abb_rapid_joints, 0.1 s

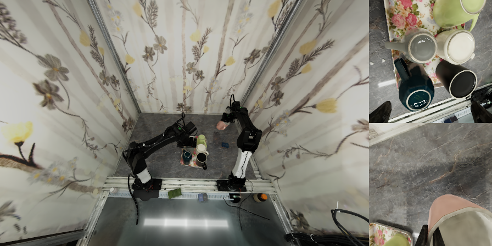R joints -7 122 116 -60 -20 8, 510 -309 161, 41 29 -87, -11 -93 -36, 7. L joints -50 95 89 -65 7 -45, 223 9 184, 12 -31 -94, -14 -95 29, 91. Camera -148 49 877, 65 0 -76, 1 -100 2
T_ROB_R: MoveAbsJ [-6.7,122.3,116.0,-59.9,-19.6,7.8], vmax, fine, tool0;
T_ROB_R: g_MoveTo 7.4;
T_ROB_L: MoveAbsJ [-50.1,95.1,88.6,-65.2,7.4,-45.3], vmax, fine, tool0;
T_ROB_L: g_MoveTo 91.0;

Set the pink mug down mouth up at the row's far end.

T_ROB_R: MoveAbsJ [-7.9,129.4,129.3,-69.3,-7.0,-3.8], vmax, fine, tool0;
T_ROB_R: g_MoveTo 0.0;
T_ROB_L: MoveAbsJ [-55.9,100.4,91.1,-75.8,-0.8,-44.4], vmax, fine, tool0;
T_ROB_L: g_MoveTo 92.1;
